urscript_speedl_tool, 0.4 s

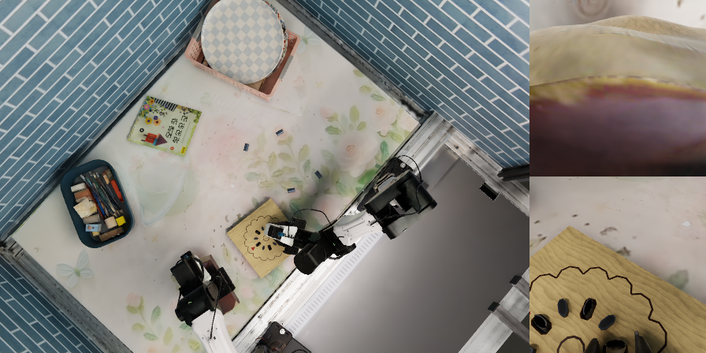R 16 1243 -39, -80 54 25, 28 -2 96, 24. L -150 1186 -198, 1 100 -2, 84 1 55, 74. Camera 1283, 0 100 9, 100 0 0

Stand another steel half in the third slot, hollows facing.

speedl(in_tool([0.012, 0.002, -0.046, 0.11, 0.06, 0.04]), a=5) # right
rq_move(191) # right
speedl(in_tool([0.000, 0.000, 0.000, 0.00, 0.00, 0.00]), a=5) # left
rq_move(163) # left
